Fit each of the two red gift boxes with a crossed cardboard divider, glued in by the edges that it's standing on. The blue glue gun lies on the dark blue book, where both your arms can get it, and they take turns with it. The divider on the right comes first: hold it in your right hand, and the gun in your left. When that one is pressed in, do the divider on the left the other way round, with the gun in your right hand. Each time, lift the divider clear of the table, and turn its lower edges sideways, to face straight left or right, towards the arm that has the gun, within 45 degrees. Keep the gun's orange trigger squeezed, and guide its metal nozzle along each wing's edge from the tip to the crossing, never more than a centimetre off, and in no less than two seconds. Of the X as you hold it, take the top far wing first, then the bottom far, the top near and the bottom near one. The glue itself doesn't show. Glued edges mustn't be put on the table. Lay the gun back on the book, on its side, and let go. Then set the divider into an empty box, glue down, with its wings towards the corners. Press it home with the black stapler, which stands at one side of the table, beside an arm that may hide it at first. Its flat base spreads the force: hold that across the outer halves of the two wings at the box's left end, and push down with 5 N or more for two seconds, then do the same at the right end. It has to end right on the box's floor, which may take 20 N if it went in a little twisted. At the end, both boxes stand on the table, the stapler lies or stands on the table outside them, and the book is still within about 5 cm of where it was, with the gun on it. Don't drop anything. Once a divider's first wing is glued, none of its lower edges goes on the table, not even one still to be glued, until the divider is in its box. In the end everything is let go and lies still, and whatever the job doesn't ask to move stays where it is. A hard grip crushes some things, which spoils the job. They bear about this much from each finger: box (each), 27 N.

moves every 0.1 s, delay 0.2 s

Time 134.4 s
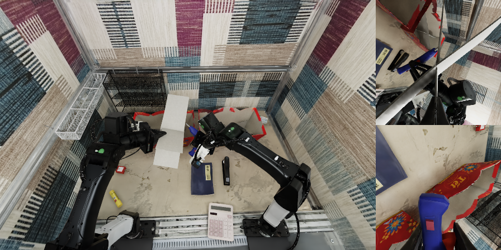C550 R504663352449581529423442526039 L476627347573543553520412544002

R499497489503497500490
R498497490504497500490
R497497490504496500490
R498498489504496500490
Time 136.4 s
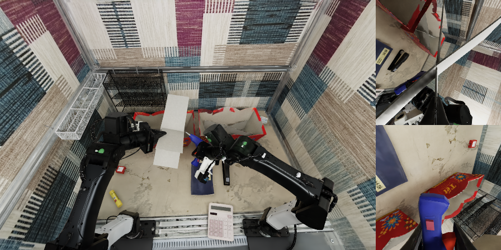C550 R506657338443576531422438510039 L476627347573543553520412544002

R497503501
R498504501
R499504501
R499504501
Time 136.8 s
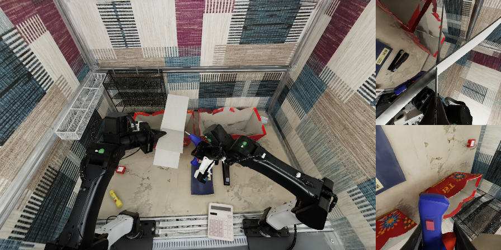C550 R505657338443575532423437509039 L476627347573543553520412544002

R499504501
R499503501
hold
hold
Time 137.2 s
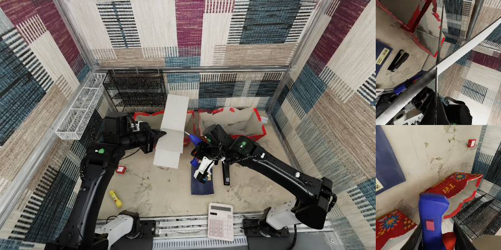C550 R505658338443576532422438509039 L476627347573543553520412544002

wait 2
R504499498
R508499495
R517498486500500502490
R526494478500500504490
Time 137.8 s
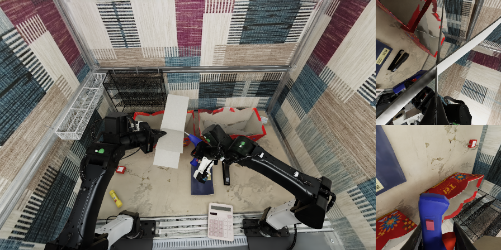C550 R505658339443576532422438510039 L476627347573543553520412544002

R522483466500497508490
R512474460500493511490
R503476457498491512490
R499482454496490511490
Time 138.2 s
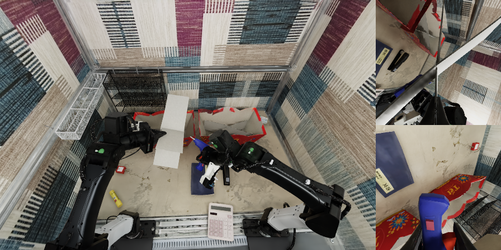C550 R511658332442575532423437508039 L476627347573543553520412544002

R498484453495489511490
R497481454495489511490
R496478454495489512490
R496477454495489513490
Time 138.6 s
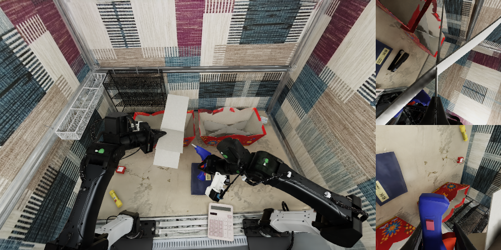C550 R512654321433570526428431502039 L476627347573543553520412544002

R496480456495490512490
R490479460494489511490
R485476464494489510490
R484479473495491508490
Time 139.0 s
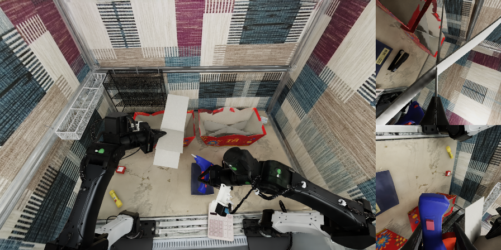C550 R511648306424563514436424494039 L476627347573543553520412544002

R485478480496493508490
R489480492497497507490
R491482500498500505490
R492484510500502503490
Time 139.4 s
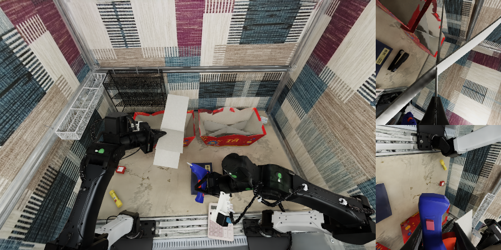C550 R507646298421561506438422491039 L476627347573543553520412544002

R492486517502504501490
R495488518502504500490
R498491516503504499490
R501491510502502500490
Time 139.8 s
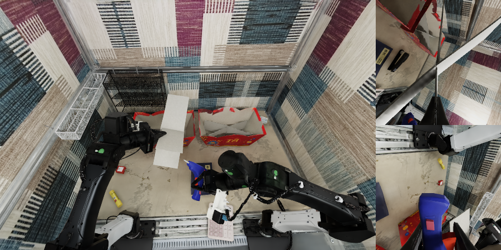C550 R504644301421561507438422492039 L476627347573543553520412544002

R502492505
R502491503
R502491502
R502491502
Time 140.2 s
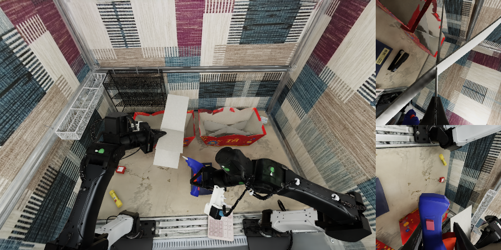C550 R504644303423563509437423492039 L476627347573543553520412544002

R502491502
R501492504501501501490
R501496504
R501501507500502499490
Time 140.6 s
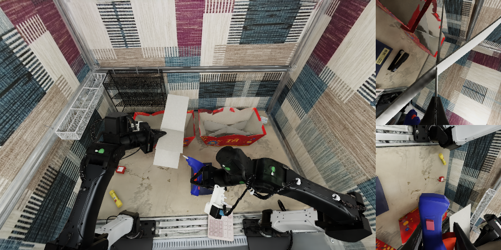C550 R504643304422562510437423492039 L476627347573543553520412544002

R501506509500503497490
R501507512500504496490
R501508514500504496490
R502507515501504496490
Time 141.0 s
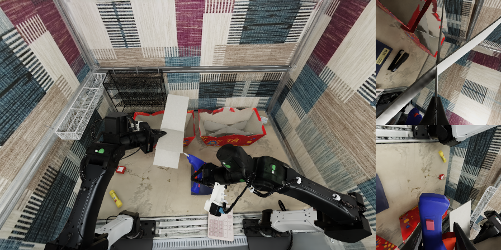C550 R504643306423563512436423493039 L476627347573543553520412544002

R502508516501504496490
R502508515501504496490
R502508516501504496490
R503508515500504495490
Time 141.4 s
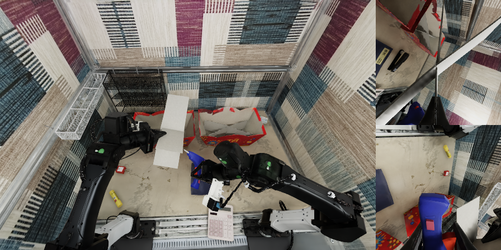C550 R504645311426566515433426496039 L476627347573543553520412544002

R503507515500504495490
R503508515500504495490
R503508515500504495490
R503509515500504495490
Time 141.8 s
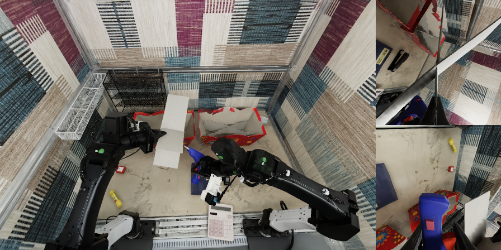C550 R505647315429568518430428499039 L476627347573543553520412544002

R503509515500504495490
R503509515500504495490
R504509515500504495490
R503509516500504495490
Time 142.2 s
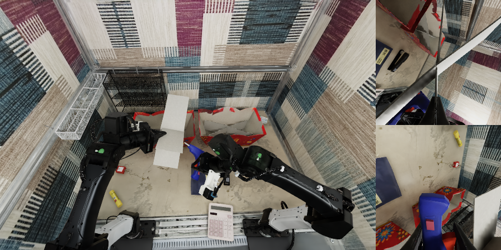C550 R505650320433571521427431502039 L476627347573543553520412544002

R504509516500504495490
R503509515500503495490
R503509515500503495490
R503509515500503495490
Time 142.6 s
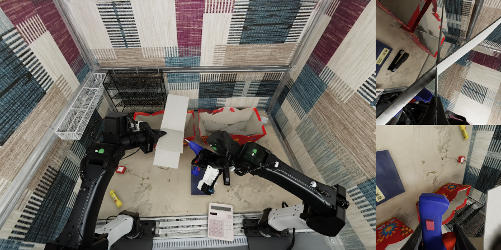C550 R506652326437574524425434505039 L476627347573543553520412544002

R504509515500503494490
R504508514500503494490
R504508512500503495490
R504507509499503496490
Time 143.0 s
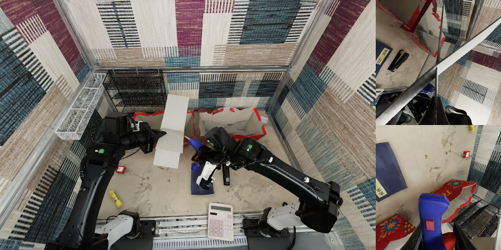C550 R506654331441576526423437508039 L476627347573543553520412544002

R504507508499502496490
R503506508499502496490
R502506508500502496490
R502506507500502496490
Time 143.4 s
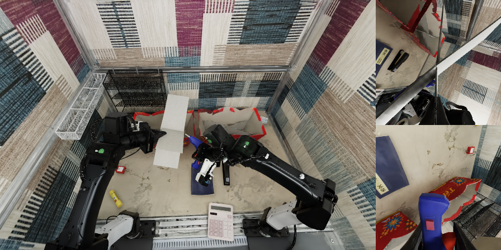C550 R506655334444578528421439510039 L476627347573543553520412544002

R503505507499501497490
R503504505499501497490
R503504502
R502504498
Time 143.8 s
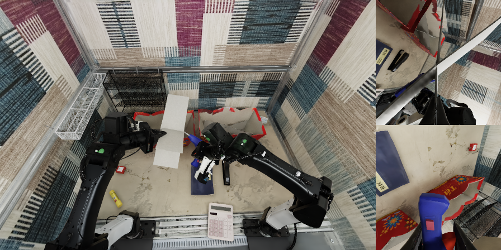C550 R506656337445579529420441511039 L476627347573543553520412544002

R502505498
R502505498
R502504498
R502504498
R501503499
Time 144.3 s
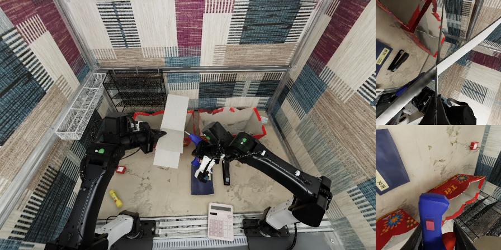C550 R506656337446579529420441511039 L476627347573543553520412544002

R501502500
hold
hold
hold
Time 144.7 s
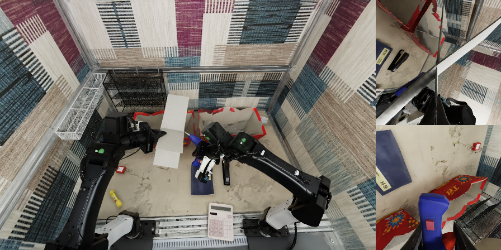C550 R507656337447580528419442512039 L476627347573543553520412544002

hold
R503501497
R507502495
R515506486498500500490
R523510477497500500490
R521510464495497500490
R513508457493494501490
R506509456492493501490
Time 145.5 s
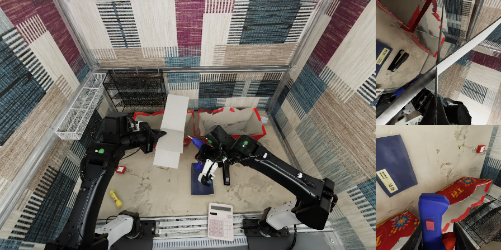C550 R511659334449582527418444513039 L476627347573543553520412544002

R502514452490491500490
R502517449488491499490
R502516449488491500490
R503515448487491500490
